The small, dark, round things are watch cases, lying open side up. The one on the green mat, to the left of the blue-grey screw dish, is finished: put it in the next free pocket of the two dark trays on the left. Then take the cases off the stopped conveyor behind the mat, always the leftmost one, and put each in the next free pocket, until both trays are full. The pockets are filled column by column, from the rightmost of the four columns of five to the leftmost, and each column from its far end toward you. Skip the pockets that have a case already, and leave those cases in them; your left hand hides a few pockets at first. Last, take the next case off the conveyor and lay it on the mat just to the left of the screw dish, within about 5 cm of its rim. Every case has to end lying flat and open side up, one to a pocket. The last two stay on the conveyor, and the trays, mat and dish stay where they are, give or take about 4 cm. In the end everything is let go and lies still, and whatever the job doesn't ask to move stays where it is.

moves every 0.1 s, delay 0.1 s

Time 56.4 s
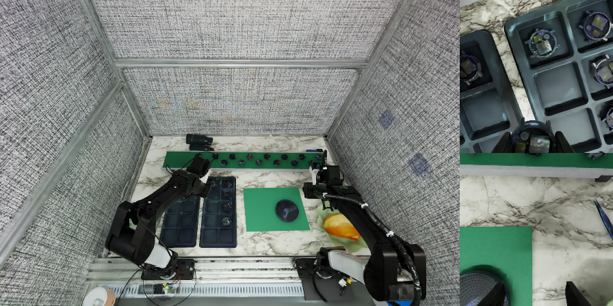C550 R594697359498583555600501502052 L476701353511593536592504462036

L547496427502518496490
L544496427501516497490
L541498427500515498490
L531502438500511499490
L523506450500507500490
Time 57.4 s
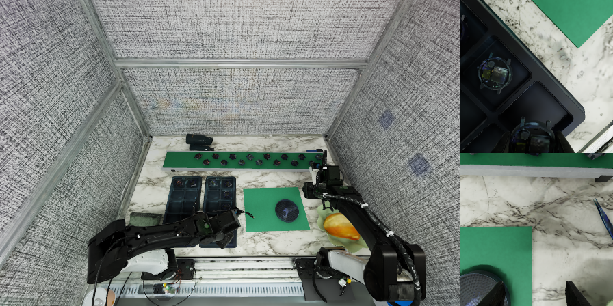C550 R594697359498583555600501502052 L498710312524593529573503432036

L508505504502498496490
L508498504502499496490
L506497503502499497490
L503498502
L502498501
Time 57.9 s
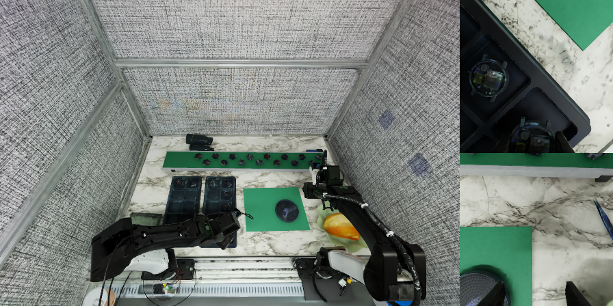C550 R594697359498583555600501502052 L499713313526592531574502433036

L502498501
L502498501
L502498501
L501498501
L501498500
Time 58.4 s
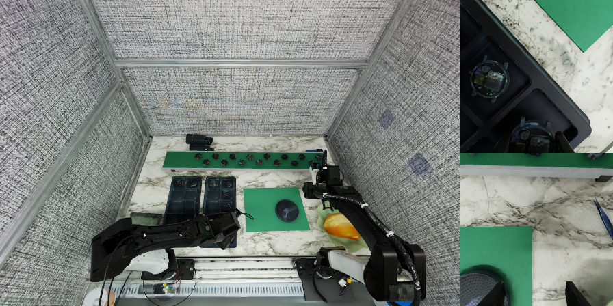C550 R594697359498583555600501502052 L499713313526591531574502433036

L501498500
L501498500
L501498501
L501498501
L501498500
L501503500
L501508500
L501514500
L500520499
L498520498
L499515499
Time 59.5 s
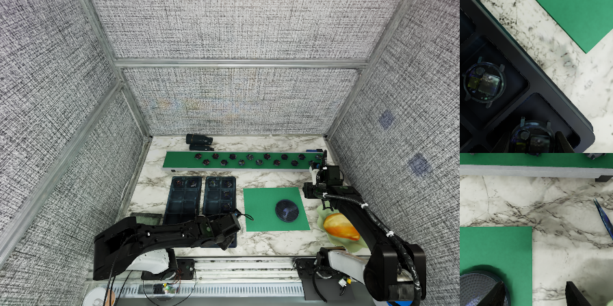C550 R594697359498583555600501502052 L500716313526591531574502433036

L501509500
L500506500
L499505499
L497505499
L496506498
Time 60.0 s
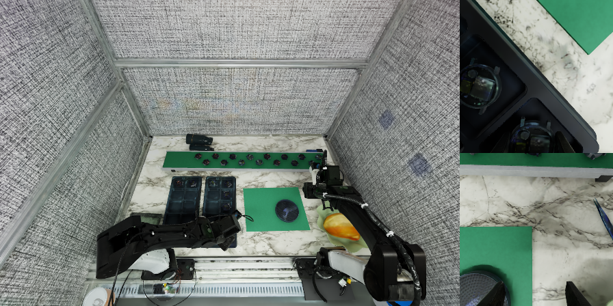C550 R594697359498583555600501502052 L501717314527591532574501433036

L496506498
L497505498
L498503499
hold
hold
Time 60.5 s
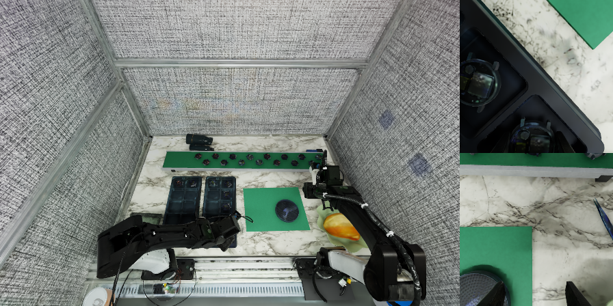C550 R594697359498583555600501502052 L500719313526591532574502433036

hold
hold
L500500500500500500514
L500500500500500500508
hold
hold
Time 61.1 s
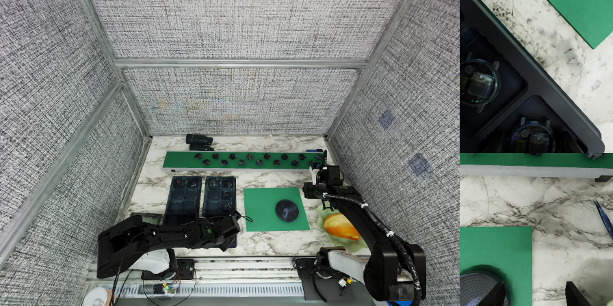C550 R594697359498583555600501502052 L500719313526591532574502433044

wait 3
L499497500
L500493500
L500481500
L500469500
L502457502
L501453502
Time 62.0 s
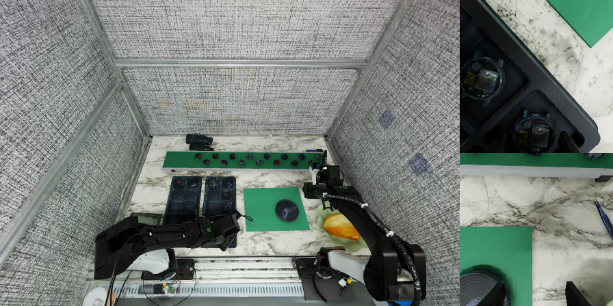C550 R594697359498583555600501502052 L500713313527591532574502433043

L493460510499499501508
L486468518499498503508
L477478539498496503505
L473485552498496502500
L471489565498496501500
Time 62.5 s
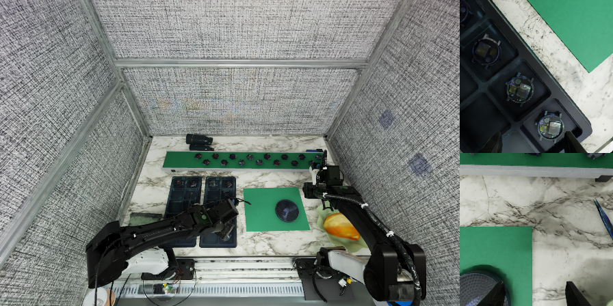C550 R594697359498583555600501502052 L495702326523591535581503441051

L474491569498498500500
L477490572499500499500
L480488575501501497500
L482487577502501496500
L481486579503500496500
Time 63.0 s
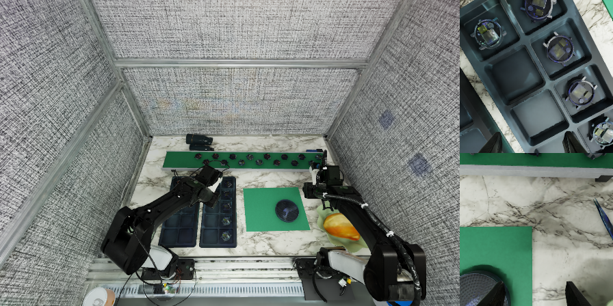C550 R594697359498583555600501502052 L480702356514593535588504453051

L480486580503499496500
L479487581503498496500
L477488580502497496500
L475490577500496497500
L474492573499496497500
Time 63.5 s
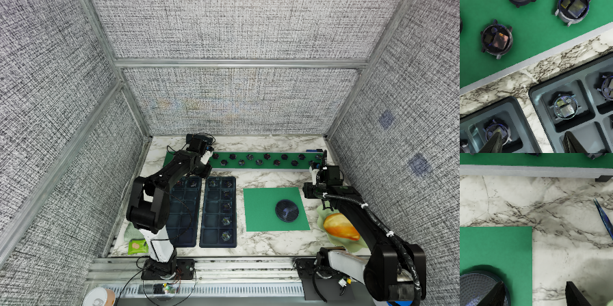C550 R594697359498583555600501502052 L469699390512591540593504463051

L473493571498495497500
L477497559497496497500
L480501549496497498500
L488511528495499498500
L494518515495501498500
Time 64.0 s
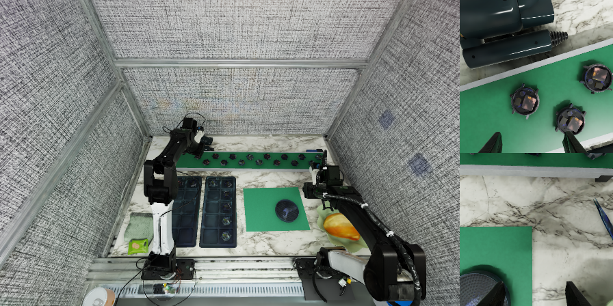C550 R594697359498583555600501502052 L459698419508590543596505471051

L498523503495502498500
L500522503497502497500
L500514504499502497500
L500510504500502497500
L500508503500502497500
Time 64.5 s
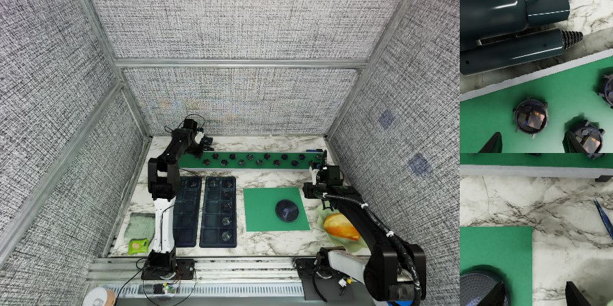C550 R594697359498583555600501502052 L459704419508592540596504471051

L500508502499502497500
L500508501499502497500
L500507502499501497500
L500507502499501497500
L500506501
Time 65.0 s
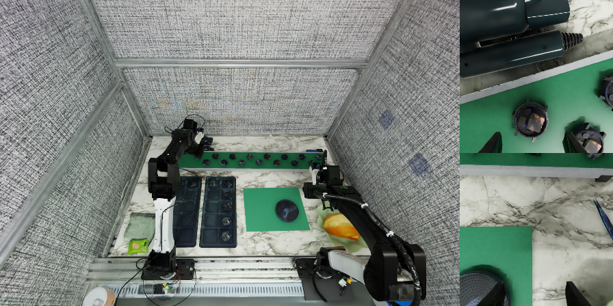C550 R594697359498583555600501502052 L459705419509591539596503471051

L500503501
hold
L501497501
L501497501
L500498501
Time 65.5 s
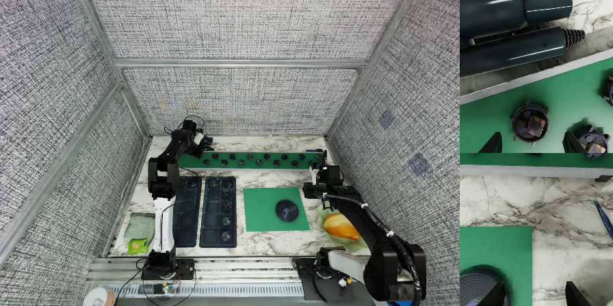C550 R594697359498583555600501502052 L459706419511592538595501470051

L500498501
L500498501
L500498501
L500498501
L500498501
L500498501
L500502502
L500507503
L500512504
L500518504
L500520502
L499519500
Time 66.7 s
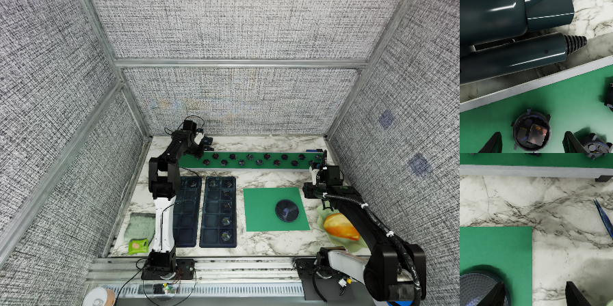C550 R594697359498583555600501502052 L459708422511591540595501470051

L499516498
L499513497
L499511496
L499511496
L499511495
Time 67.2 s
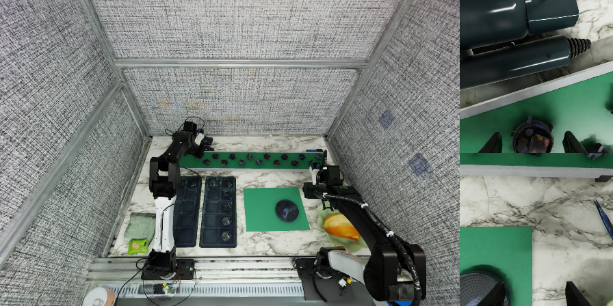C550 R594697359498583555600501502052 L459709422511591541595501470051

L499510495
L499507496
L499503499
hold
hold
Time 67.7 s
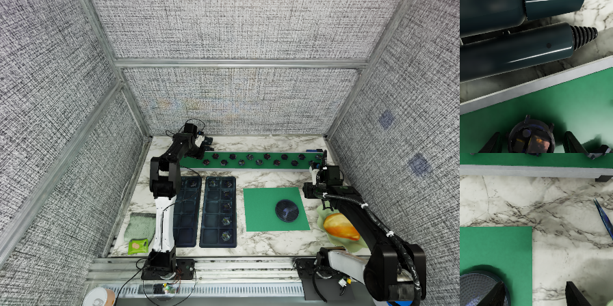C550 R594697359498583555600501502052 L459712421511592538595501470051

hold
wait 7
L500499501501500500475
L500499501501500500475
L500499501500500500486
L500499499500500500491
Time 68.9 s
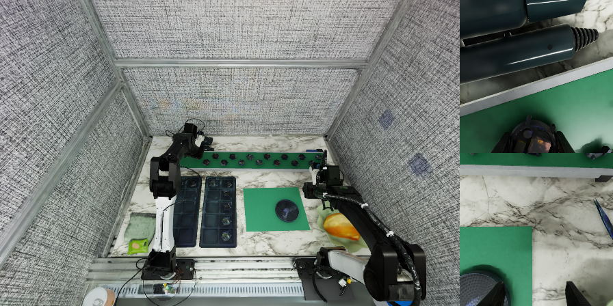C550 R594697359498583555600501502052 L459712421511591539595501470036

L500499499500500500491
L500499499500500500491
L500495499
L500492498
L500480495
L499469493
L500458489
L501448487502501500490
L508450474503505500490
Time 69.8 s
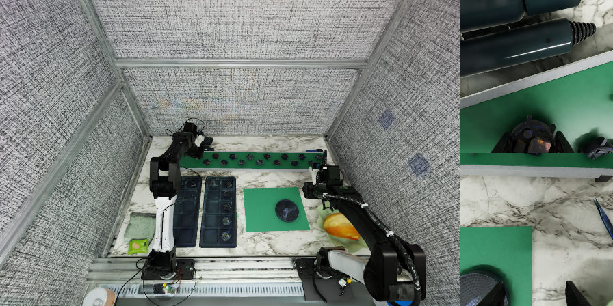C550 R594697359498583555600501502052 L458710419511593535595500470036

L515454463504508500490
L526467443503513500490
L536479432504517499490
L546488426504521498490
L548489426506523497490
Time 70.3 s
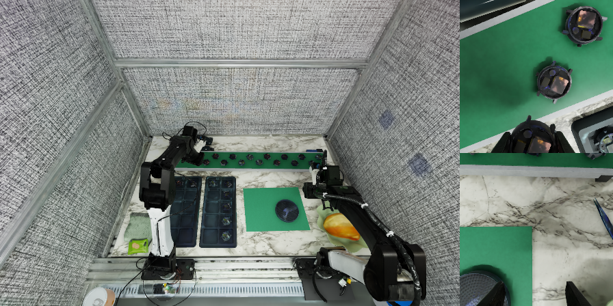C550 R594697359498583555600501502052 L465704395513594531591501458036

L547487431507522496490
L545487433508521496490
L539491445507518496490
L532497455506515496490
L522506474505510496490
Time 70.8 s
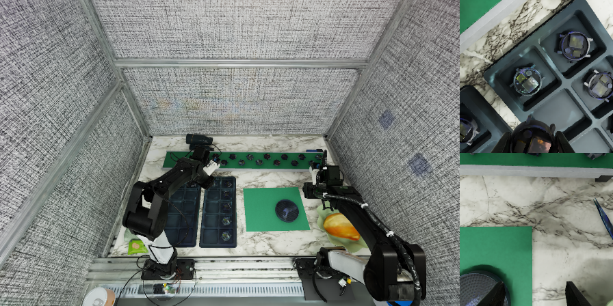C550 R594697359498583555600501502052 L480704367522593529577502436036

L513514487504506496490
L509516496504503496490
L509515501504502496490
L509510502503502496490
L509507501502502497490
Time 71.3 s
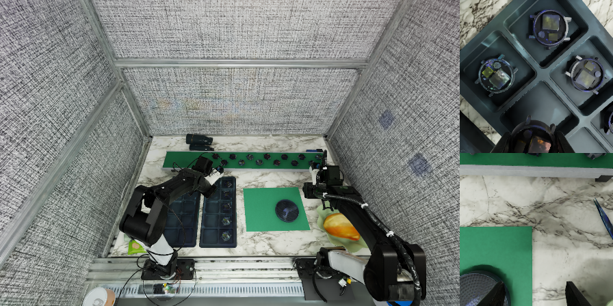C550 R594697359498583555600501502052 L481711363523593530575503434036

L508504499501502497490
L507502497501502497490
L506501496500502497490
L506501495499502498490
L506500495499502498490
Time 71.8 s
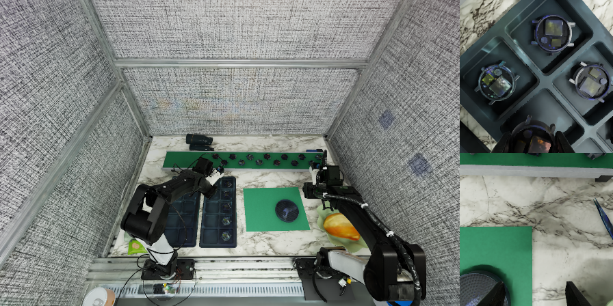C550 R594697359498583555600501502052 L481712365524592532575503434036

L506500495499502498490
L505501495
L504501496
L503500497
L501499499
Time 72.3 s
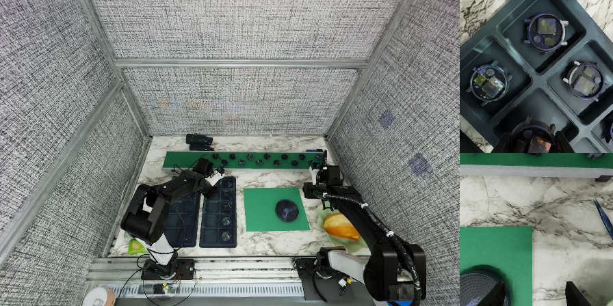C550 R594697359498583555600501502052 L482713364526592530574501433036

L500498500
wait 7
L500503501
L500508500
L500514500
L501518501
L501517502
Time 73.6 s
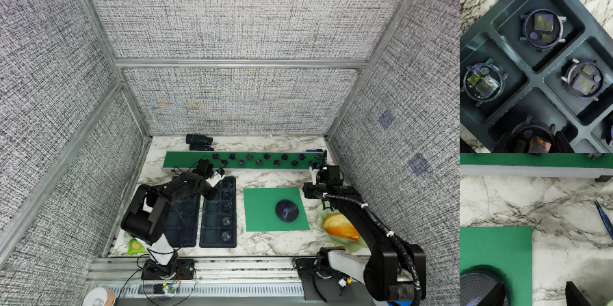C550 R594697359498583555600501502052 L482714363527591531574501433036

L502516503
L501513502
L501510502
L500508501
L500508500
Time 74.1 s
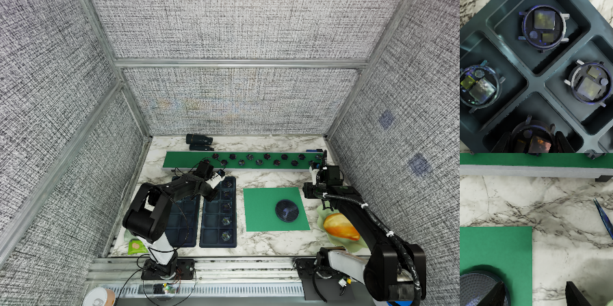C550 R594697359498583555600501502052 L483717363527591532574502432036

L500508499
L500509499
L499508499
L499505499
hold
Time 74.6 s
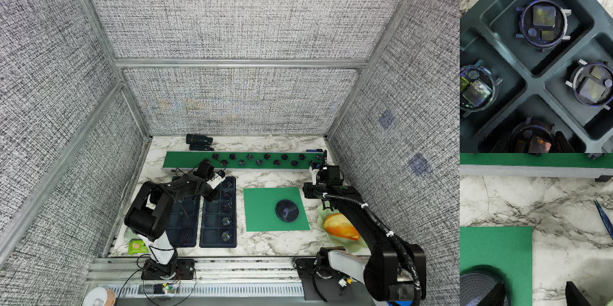C550 R594697359498583555600501502052 L483719363527591530574501432036

hold
hold
L500499501500500500514
L499500501500500500508
hold
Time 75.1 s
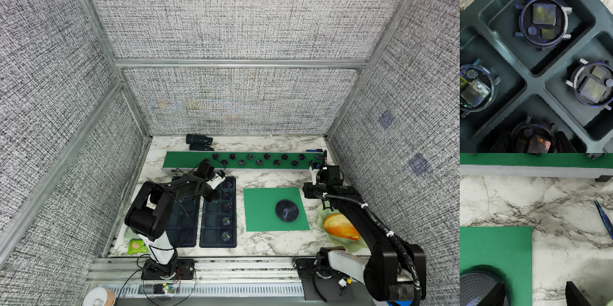C550 R594697359498583555600501502052 L483719363527591531574501432046

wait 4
L500496500
L501492500
L501480500
L500467500
L500455503
